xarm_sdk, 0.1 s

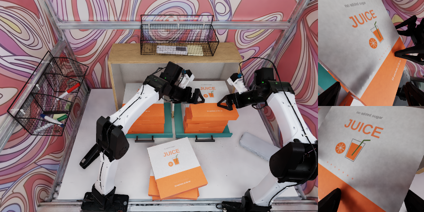R 403 -224 253, 40 53 -75, 53 -80 -28, 92. L 386 -65 276, 20 -76 -62, -49 -62 61, 93. Camera -140 57 870, 63 4 -78, 6 -100 0
right.set_servo_cartesian([402.8, -223.9, 253.3, -159.4, -36.5, 20.8])
right.set_gripper_position(823)
left.set_servo_cartesian([385.8, -65.4, 275.7, 135.3, -29.8, -12.3])
left.set_gripper_position(826)

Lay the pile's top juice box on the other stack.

right.set_servo_cartesian([428.9, -190.6, 260.6, -150.8, -42.0, 23.4])
right.set_gripper_position(821)
left.set_servo_cartesian([418.2, -87.3, 286.2, 128.5, -35.6, -12.0])
left.set_gripper_position(820)
